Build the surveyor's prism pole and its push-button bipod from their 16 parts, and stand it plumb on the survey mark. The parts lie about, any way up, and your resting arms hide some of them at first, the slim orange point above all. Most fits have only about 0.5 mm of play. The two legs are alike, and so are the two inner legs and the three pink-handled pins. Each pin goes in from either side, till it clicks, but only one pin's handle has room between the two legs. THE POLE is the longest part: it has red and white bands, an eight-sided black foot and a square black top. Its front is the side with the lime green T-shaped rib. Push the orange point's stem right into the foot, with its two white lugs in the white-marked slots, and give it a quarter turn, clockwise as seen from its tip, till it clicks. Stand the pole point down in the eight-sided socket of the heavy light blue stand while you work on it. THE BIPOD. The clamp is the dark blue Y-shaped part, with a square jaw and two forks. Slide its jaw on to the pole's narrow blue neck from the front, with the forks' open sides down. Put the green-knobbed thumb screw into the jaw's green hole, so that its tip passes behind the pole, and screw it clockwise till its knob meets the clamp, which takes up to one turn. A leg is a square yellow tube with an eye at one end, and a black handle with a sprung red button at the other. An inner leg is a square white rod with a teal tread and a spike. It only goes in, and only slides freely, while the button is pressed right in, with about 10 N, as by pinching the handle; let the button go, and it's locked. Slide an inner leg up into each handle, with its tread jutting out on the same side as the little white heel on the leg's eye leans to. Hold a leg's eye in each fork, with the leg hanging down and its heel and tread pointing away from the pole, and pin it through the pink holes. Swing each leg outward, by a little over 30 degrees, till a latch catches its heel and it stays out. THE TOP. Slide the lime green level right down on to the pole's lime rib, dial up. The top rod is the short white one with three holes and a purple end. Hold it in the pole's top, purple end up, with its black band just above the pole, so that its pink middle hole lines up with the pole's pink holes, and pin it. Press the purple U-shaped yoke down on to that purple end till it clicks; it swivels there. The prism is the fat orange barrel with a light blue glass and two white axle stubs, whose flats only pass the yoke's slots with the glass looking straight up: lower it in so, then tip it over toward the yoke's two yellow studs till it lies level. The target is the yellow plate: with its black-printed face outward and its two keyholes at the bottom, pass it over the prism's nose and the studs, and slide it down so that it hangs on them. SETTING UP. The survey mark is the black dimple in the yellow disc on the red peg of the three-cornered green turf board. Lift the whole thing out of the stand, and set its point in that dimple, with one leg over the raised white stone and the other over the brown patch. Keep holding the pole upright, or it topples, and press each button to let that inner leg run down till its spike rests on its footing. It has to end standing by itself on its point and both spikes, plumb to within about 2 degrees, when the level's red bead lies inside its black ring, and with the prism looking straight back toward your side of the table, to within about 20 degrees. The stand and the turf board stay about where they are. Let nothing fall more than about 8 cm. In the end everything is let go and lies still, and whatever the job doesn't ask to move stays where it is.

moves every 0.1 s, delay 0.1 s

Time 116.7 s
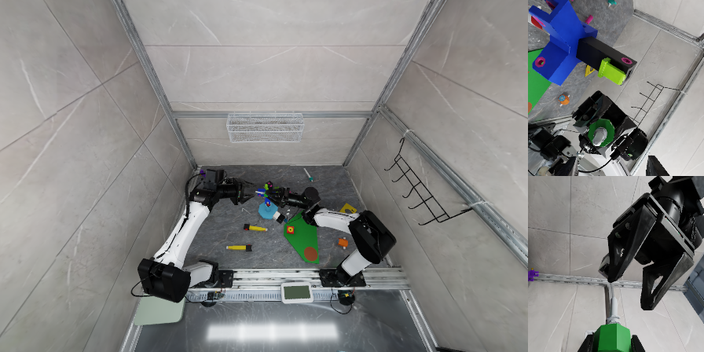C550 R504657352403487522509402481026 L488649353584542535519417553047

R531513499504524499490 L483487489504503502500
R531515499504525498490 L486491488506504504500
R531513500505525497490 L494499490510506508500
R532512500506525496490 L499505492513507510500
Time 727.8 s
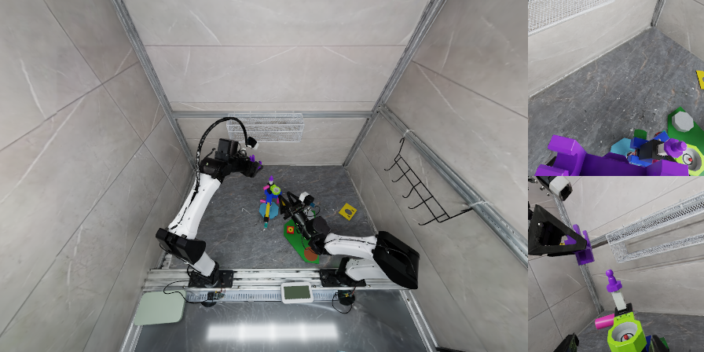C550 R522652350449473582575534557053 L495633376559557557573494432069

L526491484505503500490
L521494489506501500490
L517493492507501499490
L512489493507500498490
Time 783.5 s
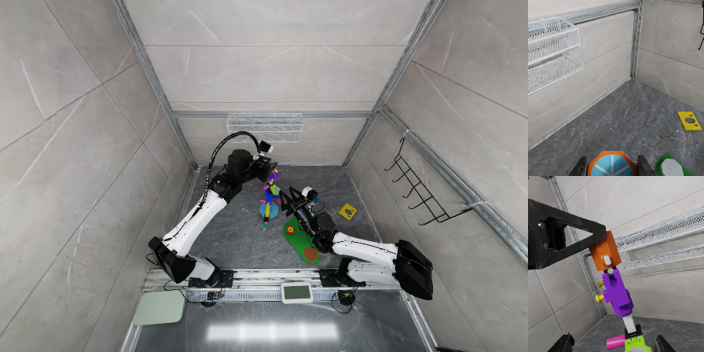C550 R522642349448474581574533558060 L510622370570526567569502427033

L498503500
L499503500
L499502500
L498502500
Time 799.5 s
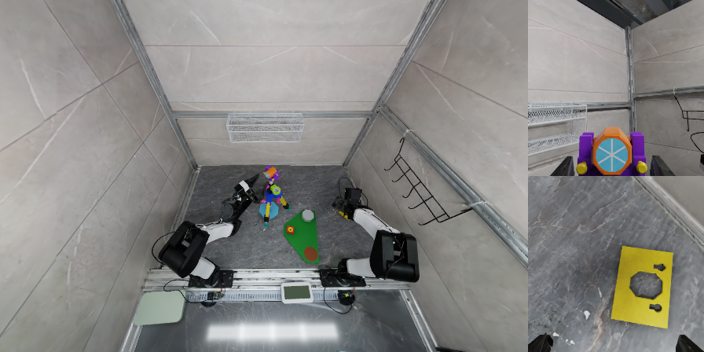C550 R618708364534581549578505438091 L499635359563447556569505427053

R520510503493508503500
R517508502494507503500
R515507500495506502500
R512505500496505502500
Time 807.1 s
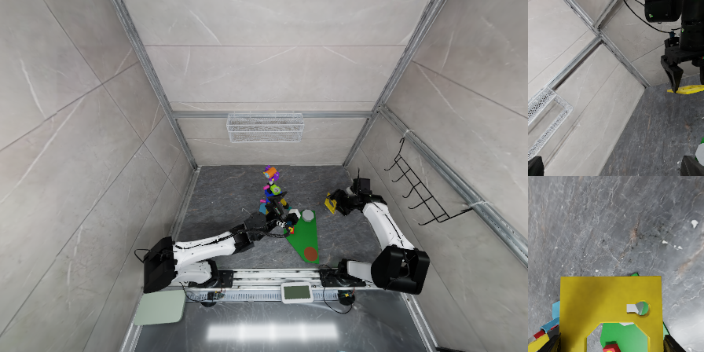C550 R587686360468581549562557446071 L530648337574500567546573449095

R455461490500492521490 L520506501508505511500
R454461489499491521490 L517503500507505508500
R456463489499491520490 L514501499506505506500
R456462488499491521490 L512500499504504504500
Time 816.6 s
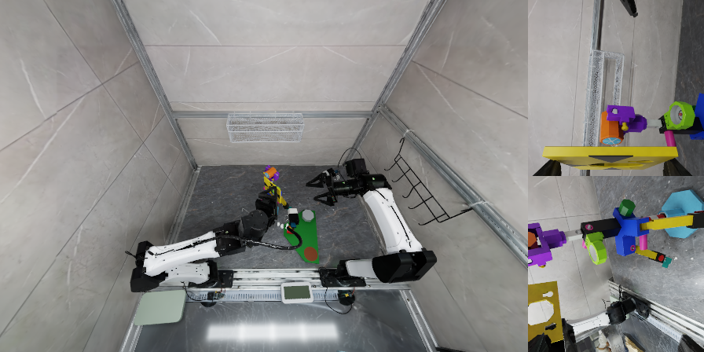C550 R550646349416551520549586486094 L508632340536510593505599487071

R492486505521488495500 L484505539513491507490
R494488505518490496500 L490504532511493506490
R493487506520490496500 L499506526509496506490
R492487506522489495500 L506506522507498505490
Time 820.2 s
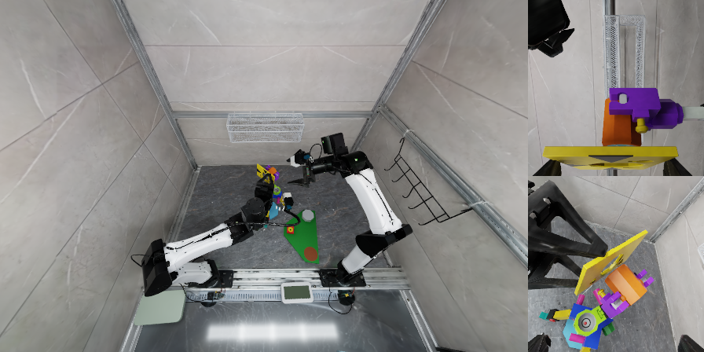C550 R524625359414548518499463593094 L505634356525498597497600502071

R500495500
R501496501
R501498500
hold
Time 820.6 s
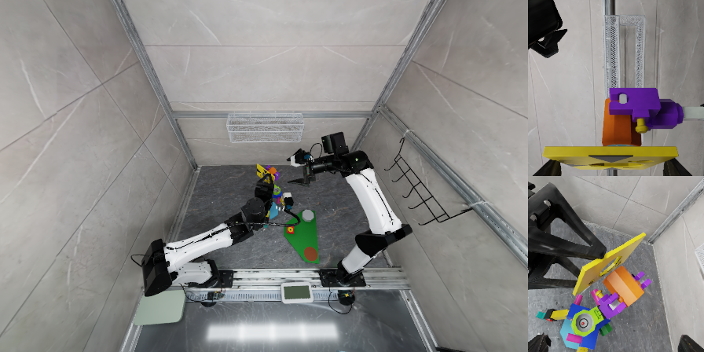C550 R524623359414548519498461592094 L505634356525498597497600502071

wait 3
L500500501
L501500501
L502500502
L502500502
L503500503
L503500503
L504500504
L505500505
L505500505
L505499506
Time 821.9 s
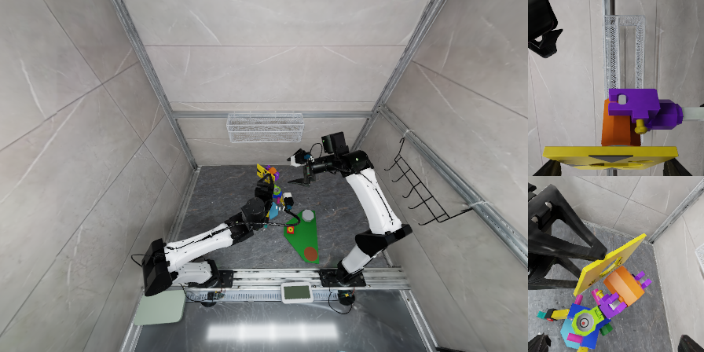C550 R524624359414548518498462592094 L505634356525499597497600502071

L505497505
L505497505
L505496504
L505494504
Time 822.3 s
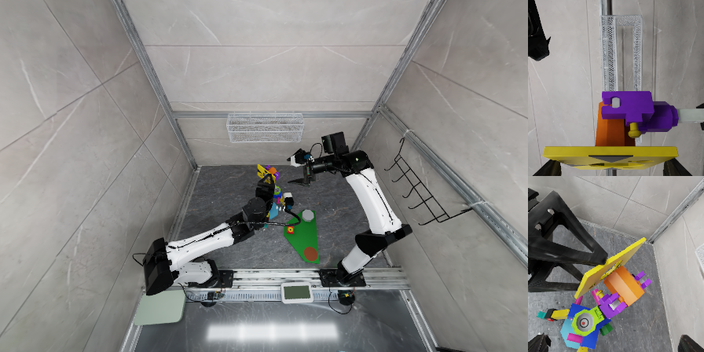C550 R524624359414548518498462592094 L506635357524499597496600502071

L504494504
L504494504
L503494503
L502494501
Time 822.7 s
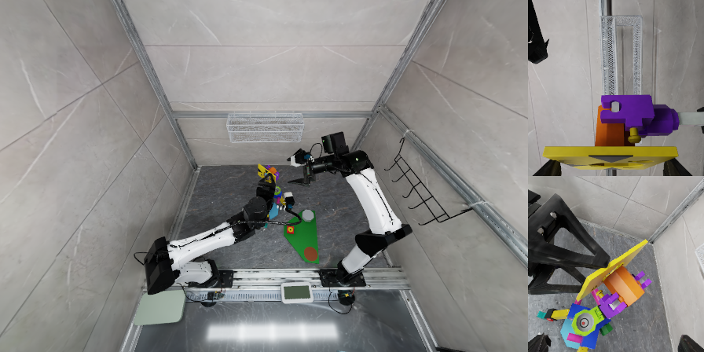C550 R524624359414548518498462592094 L506635358524499597496600502071

L501496500
hold
hold
hold
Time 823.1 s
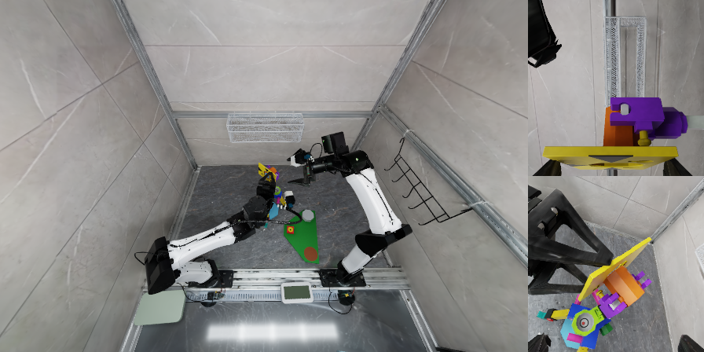C550 R524624359414548518498462592094 L507634358525498597497600503071

hold
L501501501
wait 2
L501499501
L501499502
L502499502
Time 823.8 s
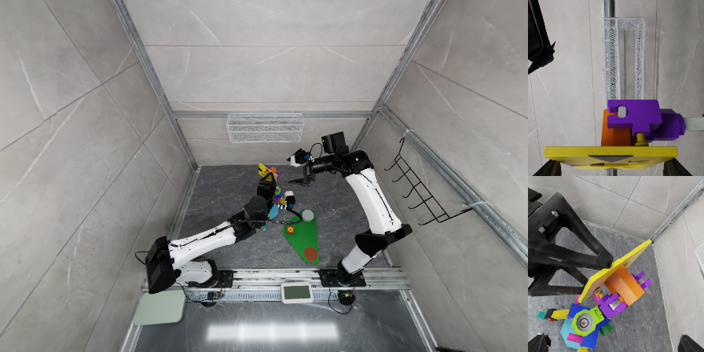C550 R524624359414548518498462592094 L507634358525498597497600502071

L502500502
L502500502
L502500502
L502500502
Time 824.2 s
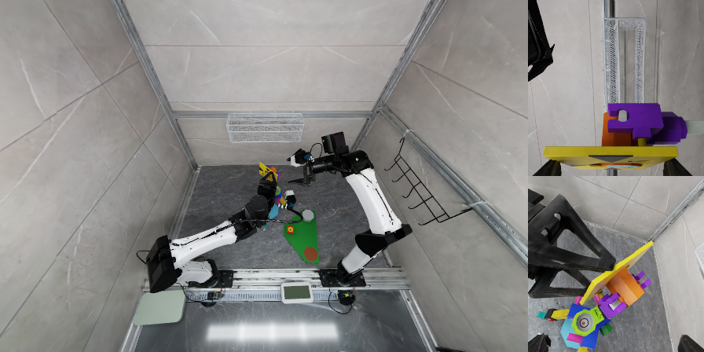C550 R524624359414548518498462592094 L508634359525499597497600502071

L502500502
L502500502
L502500502
L502500502
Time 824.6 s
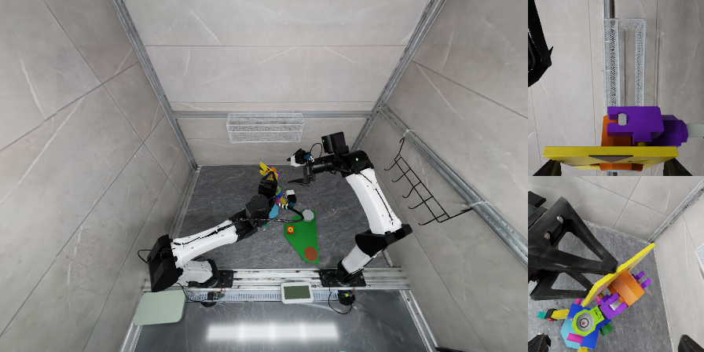C550 R524624359414548518498462592094 L508634359525499597497600502071

L502500502
L502500502
L502499502
L502500501
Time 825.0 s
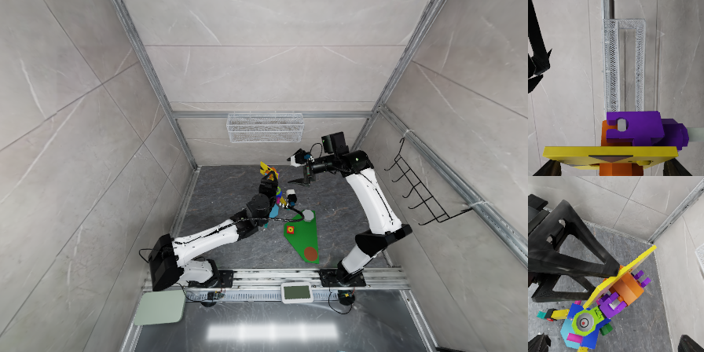C550 R524624359414548518498462592094 L509634360525499597497600502071

L501499501
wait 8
L500500501
hold
L501501501
L501502500
L501502500
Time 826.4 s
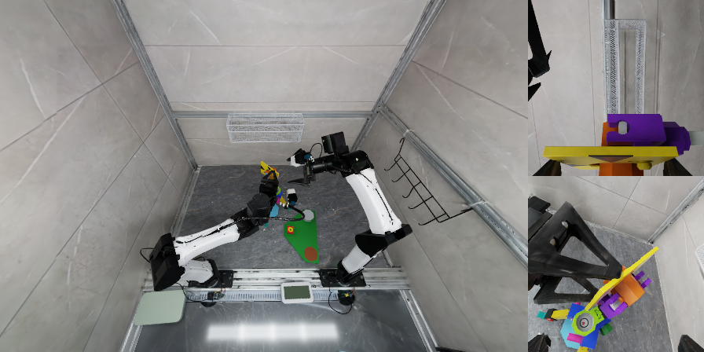C550 R524624359414548518498462592094 L509634361525498597497600502071

L500503500
L500504500
L500505500
L500506500
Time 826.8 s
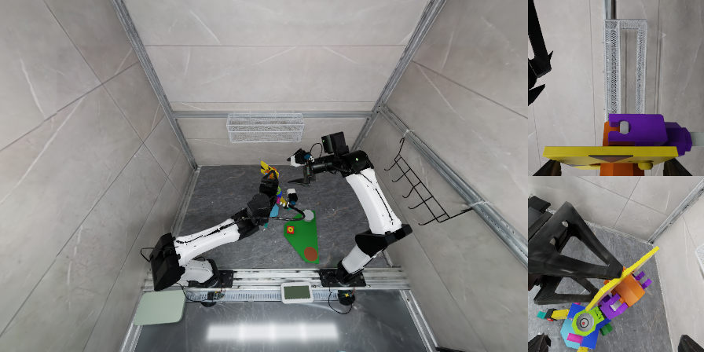C550 R524624359414548518498462592094 L509634361525498597498600503071

L500507500
L500508500
L500509500
L500509500
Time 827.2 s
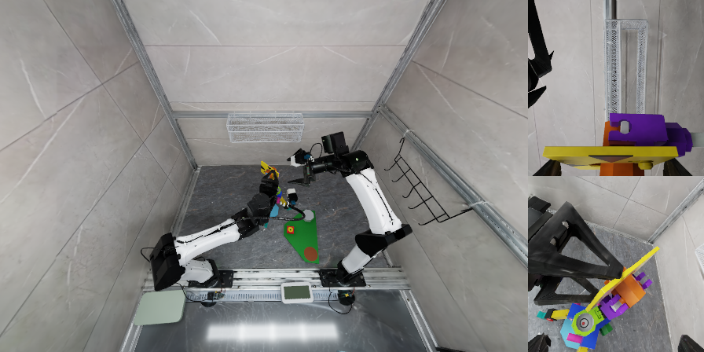C550 R524624359414548519498461592094 L509634361524497597499600503071

L500510499
L500510499
L500510499
L500511499
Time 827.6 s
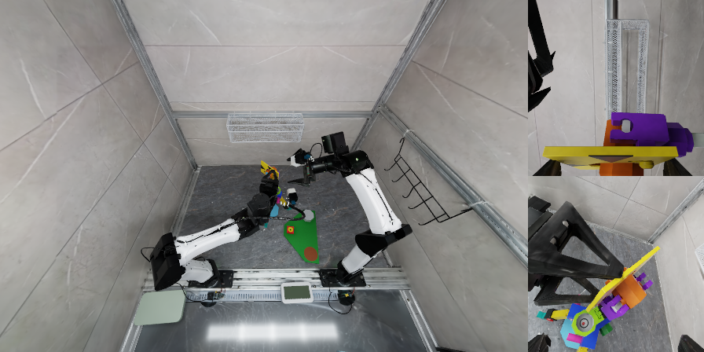C550 R524624359414548519498461592094 L509633361524497597499600503071

L500511499
L500510499
L500507500
L500503500
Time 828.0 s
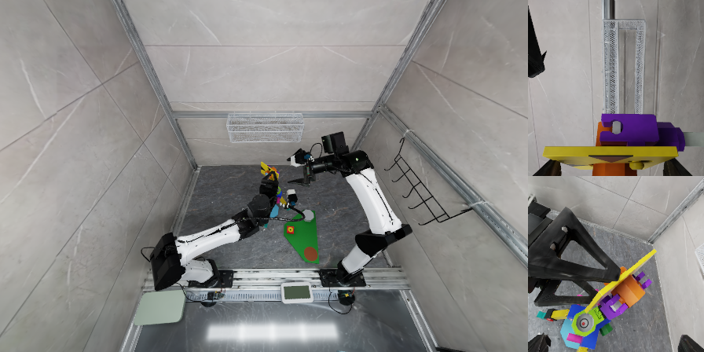C550 R524624359414548519498461592094 L509636361524498597498600503071

hold
hold
L500501500500500501522
L500501500500500501522
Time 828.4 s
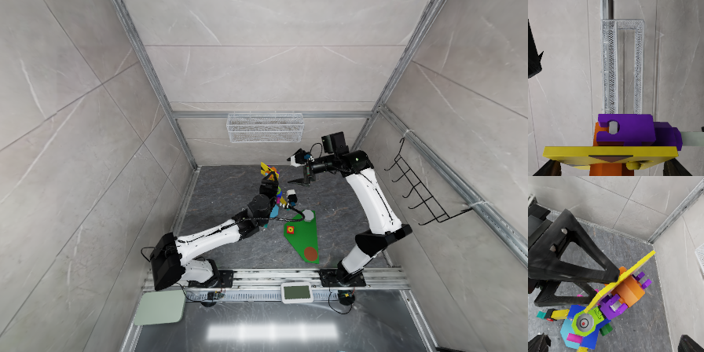C550 R524624359414548519498461592094 L509636361525498597498600503071

L500501500500500501520
hold
hold
hold
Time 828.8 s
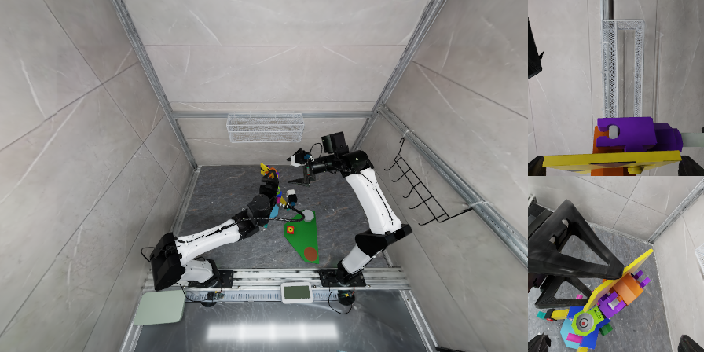C550 R524624359414548519498461592094 L509636361525498597498600503092

hold
R500503501497501500500 L499501498
R501507502495501500500 L499500497
R502515506488502501500 L497499492
R504522508482503501500 L495497487
R505530511476505502500 L491496479500499499500
R507535510472505502500 L489493472
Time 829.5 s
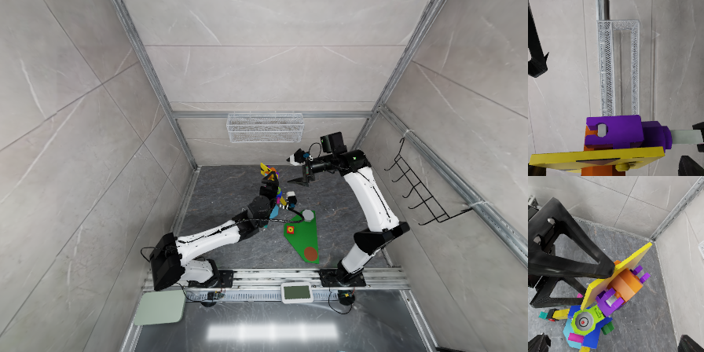C550 R525628362415549517501469595094 L509638359525499597496600502092

R506536507469505503500 L481491468498500496500
R506534506469505503500 L473492468495500495500
R506533504468505504500 L465493470490501494460
R506531503469506504500 L461495471486502492460
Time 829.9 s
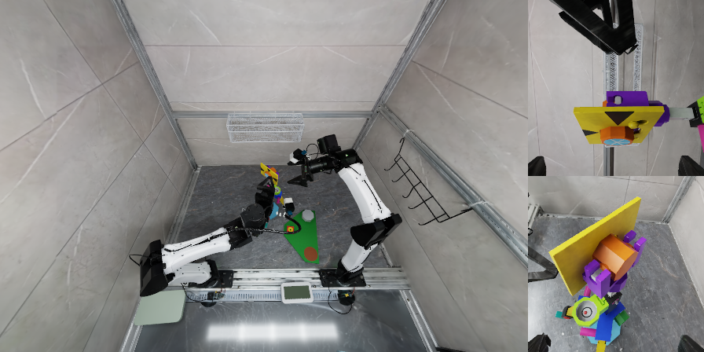C550 R527638367415552511508493599094 L503633349528498596503600501074

R505524499475504504500 L471502480487502495467
R504523499474504504500 L472505481485502496487
R505524500473505504500 L472505480483503496493
R506529503469506504500 L472511485482506496500
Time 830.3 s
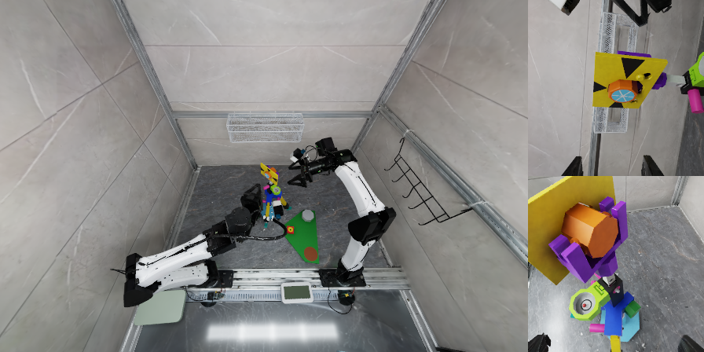C550 R528644370414551506513510599094 L494633343529506595509599491041

R507533504467506504500 L472516491481507496500
R506533504467507505500 L480531503480510498500
R506532503467507505500 L490542510479512501500
R506529502468507505500 L498546512479516500500
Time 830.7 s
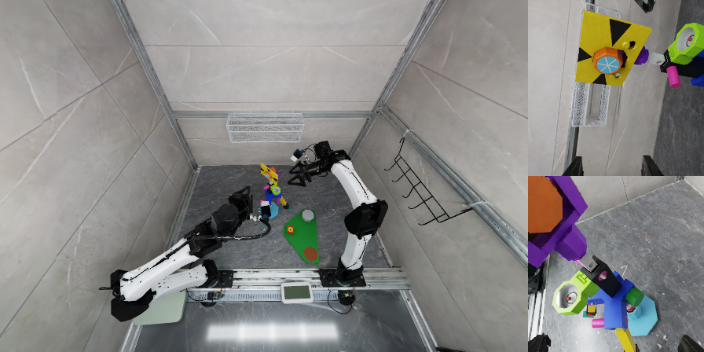C550 R531655375414551499521537591094 L484638344534522592513595473041

R506526503469507506500 L503549511478518498500
R504519498474505505500 L508539504482516498500
R504518498474505505500 L509537503482516496500
R504519498473505506500 L508537504481516494500
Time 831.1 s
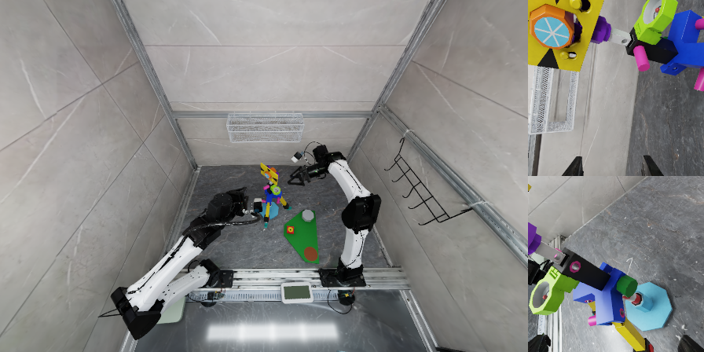C550 R532662378413548495526555580094 L482650350543537582510589455041

R503516497476505505500 L503531504484512495500
R505519500475506505500 L503533505482512493500
R505520500473506506500 L505535505481513491500
R504516499477505506500 L504528504484511493500
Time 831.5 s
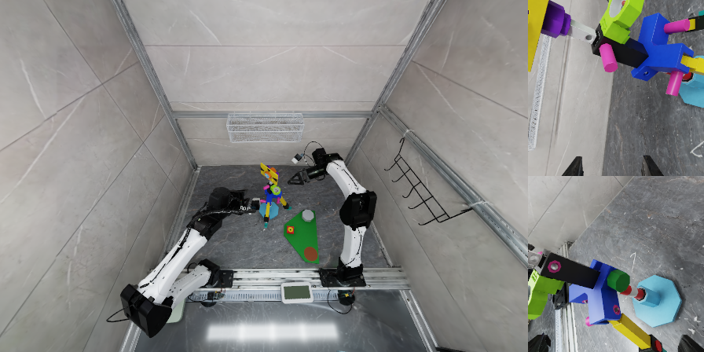C550 R533668380411545492529568568094 L480660355552547572511579440041

R505520501474506506500 L503531505483511491500
R505521501472506506500 L504529505483511488500
R505523503470507506500 L501534509481511485500
R506526504468508506500 L501537512480511484500
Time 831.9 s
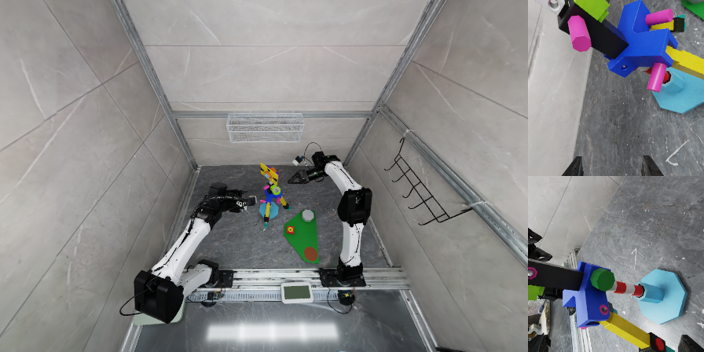C550 R535676383410541489531580552094 L478672359559554559515565426041

R506522505468509507500 L503533511481511481500
R506517506469509508500 L504529511483511480500
R506517507469509508500 L504525510484510478500
R506518508469509508500 L504523510485509477500
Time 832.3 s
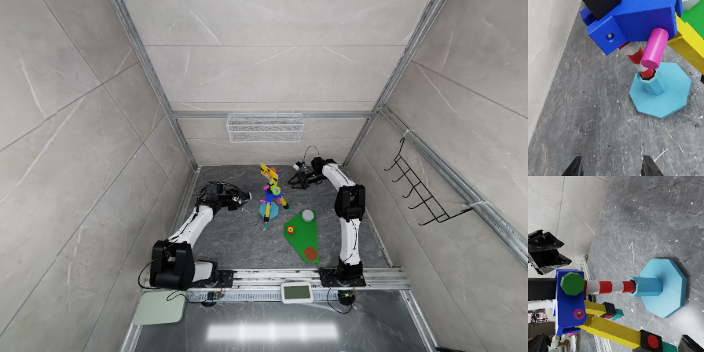C550 R537686387408536487532591527094 L476686365571554544519546413041

R506517507469509508500 L503521511486508475500
R506515506470509508500 L503520512486507475500
R505509504475507507500 L502518513487506474500
R504504502479506507500 L502517514488505473500
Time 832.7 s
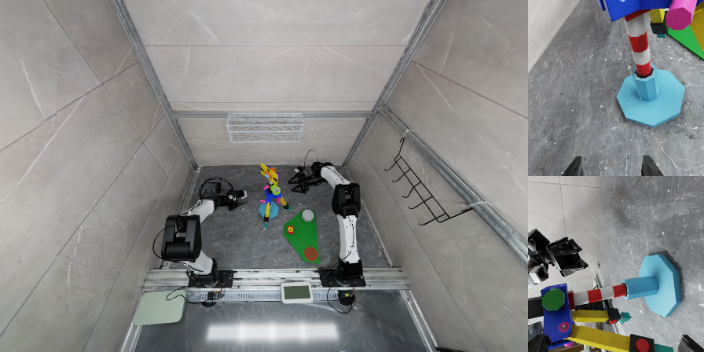C550 R539694390406530487530595503094 L475698370583545534524526406041

R502498499485504506500 L508508512490507474500
R501494497488503505500 L515501510491510475500
R500492496491502505500 L529487504493515480500
R501493496492502504500 L538477500495518483500
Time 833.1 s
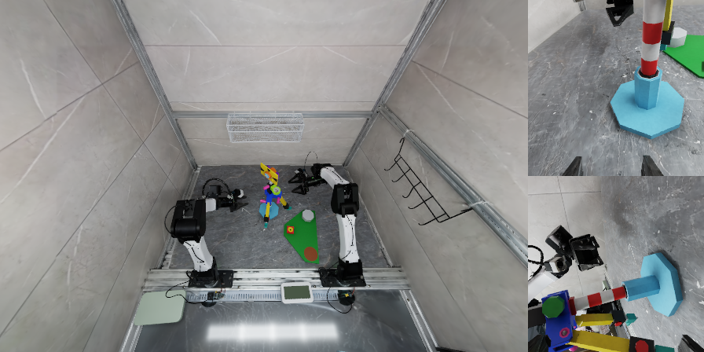C550 R539695391405528487529596496094 L476704375592529526524510404041

R501493496492502504500 L538475495496517487500
R501494496493502504500 L537479490494516490500
R501495496494501504500 L530486489491514492500
R501497497495501503500 L527489489490513494500
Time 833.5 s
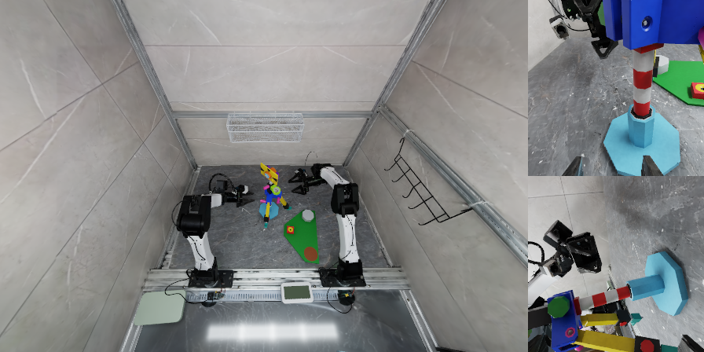C550 R539694391404525488526596492094 L488697375597521513511512401041

R501499497496500501500 L524491489490511495500
L520493488490510495500
L515496489491508496500
L512497490491507496500
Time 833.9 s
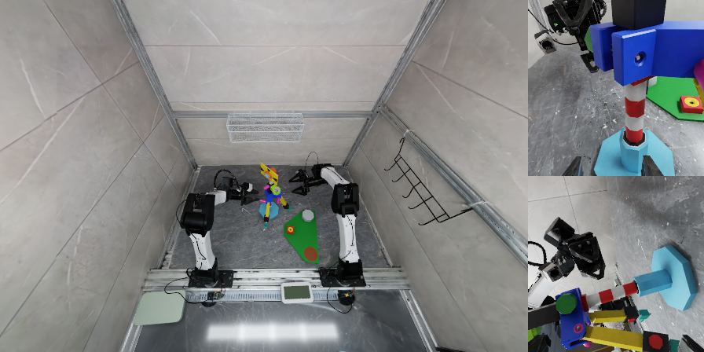C550 R539693390404523487525596487094 L493695375598519505504509400041

L512496490492507497500
L512496490492507497500
L513495491493507497500
L513496490492507496500
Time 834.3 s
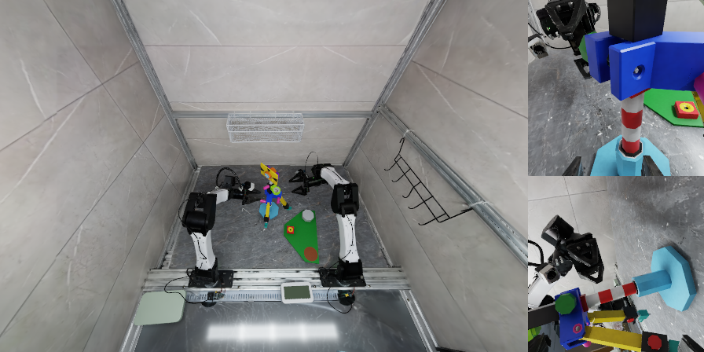C550 R539693390404523487525596488094 L496694374598518501500507400041

L510497491493506497500
L507498492493505497500
L505498493493504497500
L504499493493503497500
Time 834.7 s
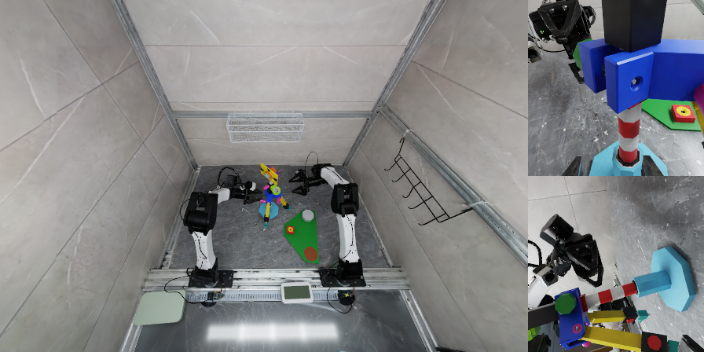C550 R539694390404523487525596489094 L498693374598517499498506400041

L504499493494503498500
L504499493494503498500
L503500493494503498500
L502500495495502499500
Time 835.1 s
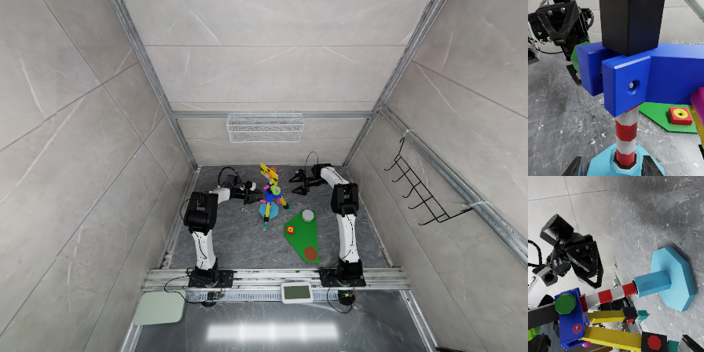C550 R539693390404523487525596489094 L498693373599516496496503400041

L501499497497501499500
L500499499
hold
hold
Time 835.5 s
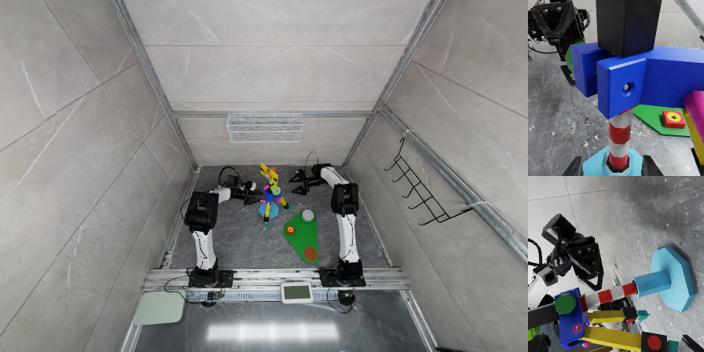C550 R539693390404523487525596489094 L499693372599515495495501400041

hold
L501500500
hold
L503501499500501500500
L505501499501502500500
L507501499
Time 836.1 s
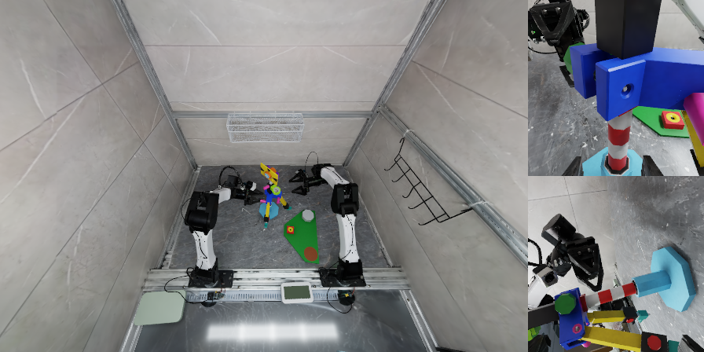C550 R539694390404524487525596489094 L499693372599515494494500400041

L508502499501503500500
L508502499
L508503499501503500500
L508503498
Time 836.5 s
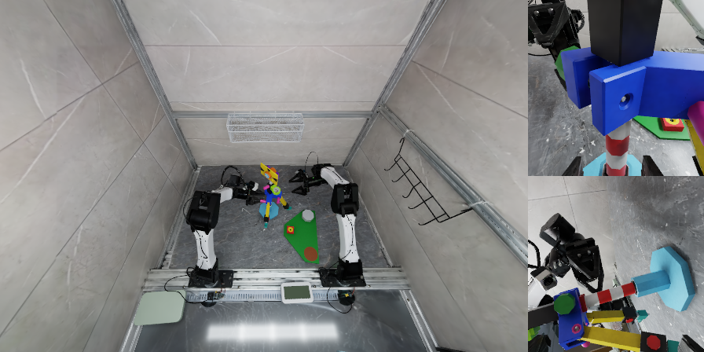C550 R539694390404524487525596489094 L502693371599515491491501400041

L508502499501503500500
L508502499
L508502500501502501500
L508502498501502501500
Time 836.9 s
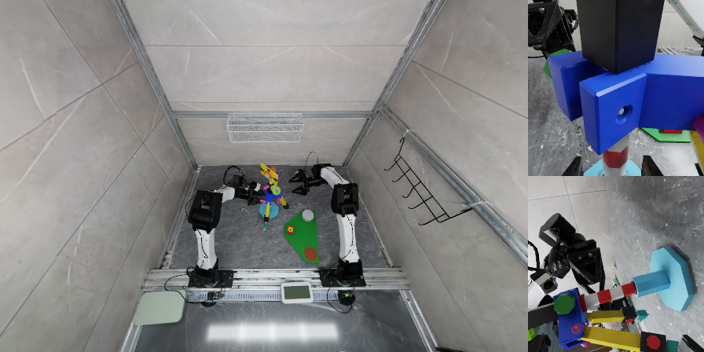C550 R539694390404524487525596489094 L505693370598515489488501401041

L508503499501502501500
L508503499501502501500
L507504500500502501500
L507504500500502501500
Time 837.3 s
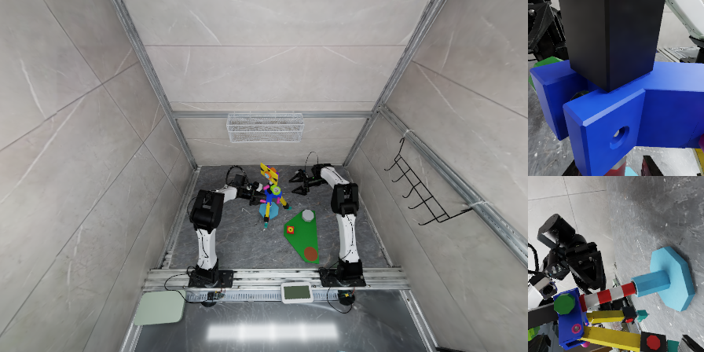C550 R539694390404524487525596489094 L507693370598515486486501401041

L507504500501502501500
L505504499
L504504499
L502503500
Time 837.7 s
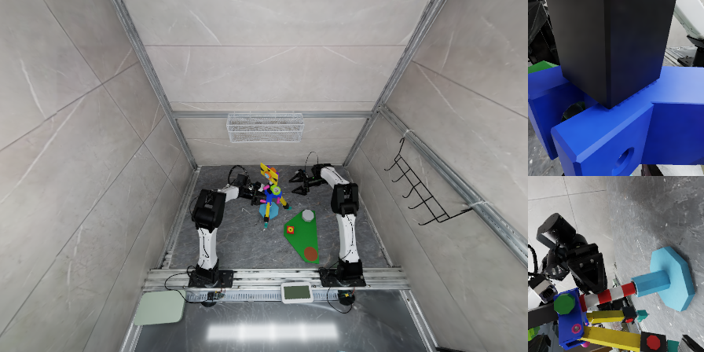C550 R539694390404524487525596489094 L509694369598515484484502401041

L501503501
L500503501
L500503501
L500503502
L500503502
L500503501
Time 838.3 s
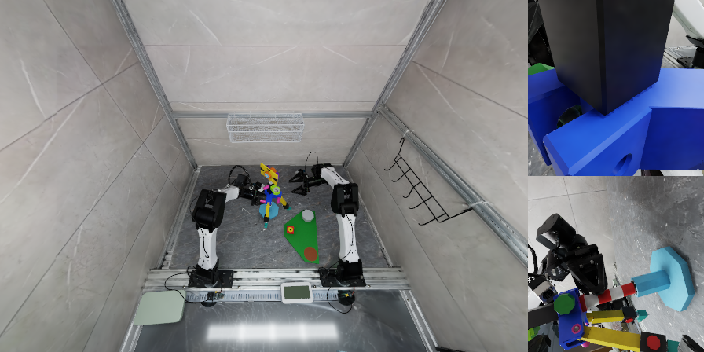C550 R539694390404524487525596489094 L510694369598515484483502401041

L500503501
L500503501
L500503501
L500503500
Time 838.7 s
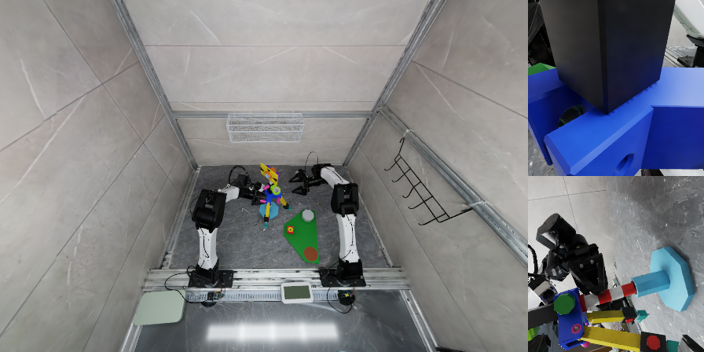C550 R539694390404524487525596489094 L510694369598515484483503401041

L500502500
hold
hold
hold
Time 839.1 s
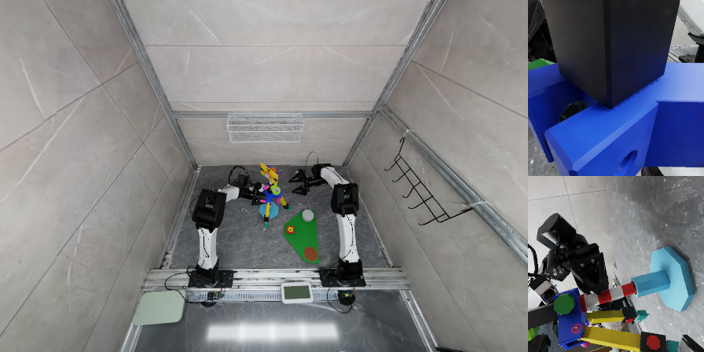C550 R539694390404524487525596489094 L510694370598516484484503401041

L500500499499501500460
L500500499499501500460
L500500500499501500482
L500500500499501500482
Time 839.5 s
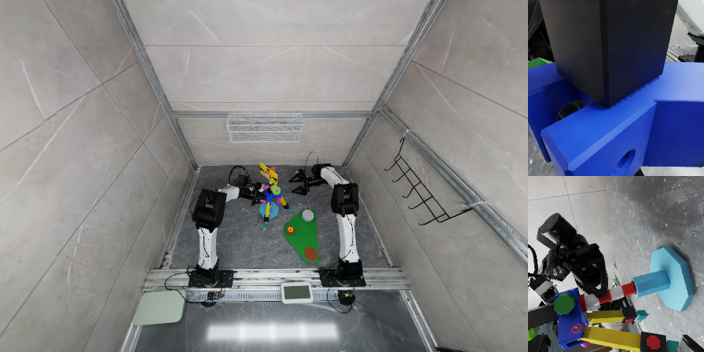C550 R539694390404524487525596489094 L510694370597516484483502401020

L500500500499500500482
hold
hold
hold
